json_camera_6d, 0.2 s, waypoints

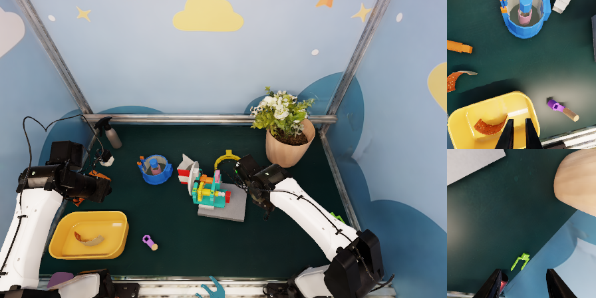R 169 148 800, 37 20 91, 44 -90 2, 51. L -372 130 754, 11 26 96, 96 21 -16, 14. Camera 898, 0 -63 -77
{"right": {"position": [0.169, 0.148, 0.800], "rotation": [-0.817, -0.391, 0.423, 0.441, -0.897, 0.021], "gripper": 0.051}, "left": {"position": [-0.372, 0.130, 0.754], "rotation": [0.242, -0.942, 0.233, 0.965, 0.207, -0.163], "gripper": 0.014}}

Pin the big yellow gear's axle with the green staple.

{"right": {"position": [0.226, 0.168, 0.820], "rotation": [-0.730, -0.393, 0.559, 0.557, -0.816, 0.153], "gripper": 0.050}, "left": {"position": [-0.372, 0.130, 0.753], "rotation": [0.240, -0.942, 0.236, 0.965, 0.205, -0.163], "gripper": 0.014}}
